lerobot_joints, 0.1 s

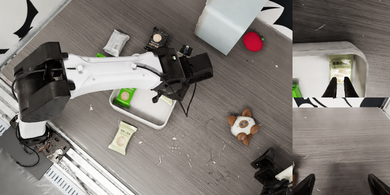R joints 1 92 21 42 4 1, 378 -308 52, 87 -5 -49, -5 -100 2, 85. L joints -35 117 89 -53 -7 -46, 354 78 50, 18 2 -98, 19 -98 1, 11. Camera 145 5 763, 19 15 -97, 62 -79 0
{"right_j1.pos": 1.5, "right_j2.pos": 92.4, "right_j3.pos": 20.9, "right_j4.pos": 42.4, "right_j5.pos": 4.0, "right_j6.pos": 0.8, "right_grip.pos": 100, "left_j1.pos": -35.5, "left_j2.pos": 116.8, "left_j3.pos": 88.6, "left_j4.pos": -53.1, "left_j5.pos": -7.0, "left_j6.pos": -45.8, "left_grip.pos": 12}

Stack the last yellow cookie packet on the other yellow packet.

{"right_j1.pos": 1.5, "right_j2.pos": 92.4, "right_j3.pos": 20.9, "right_j4.pos": 42.4, "right_j5.pos": 4.0, "right_j6.pos": 0.8, "right_grip.pos": 100, "left_j1.pos": -36.2, "left_j2.pos": 118.1, "left_j3.pos": 87.5, "left_j4.pos": -51.0, "left_j5.pos": -8.5, "left_j6.pos": -47.2, "left_grip.pos": 12}
